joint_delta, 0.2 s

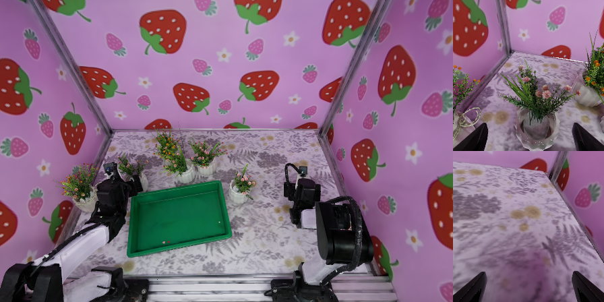R joints -5 92 24 40 13 -6, 380 -372 63, 83 -29 -47, -22 -96 20, 91. L joints -5 64 23 21 -21 -8, 351 336 163, 90 28 -33, 30 -95 2, 91. Camera -122 -57 887, 64 0 -77, 0 -100 0

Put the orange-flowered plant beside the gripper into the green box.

L537495518458539510500
